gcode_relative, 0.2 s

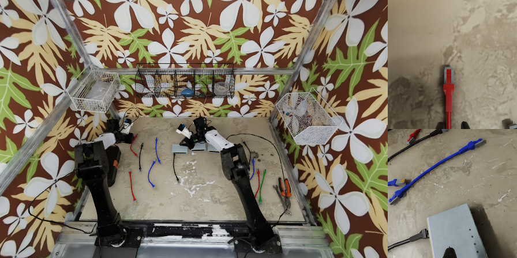R 483 64 66, 3 80 -60, 94 -23 -27, 0. L 544 394 46, 61 -14 -78, -20 -98 2, 13. Camera -97 -48 886, 65 4 -76, 4 -100 -2

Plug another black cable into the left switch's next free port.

T2 G91 G1 X-22.9 Y-15.0 Z1.1 A0.0 B-0.2 C3.4 S12.4
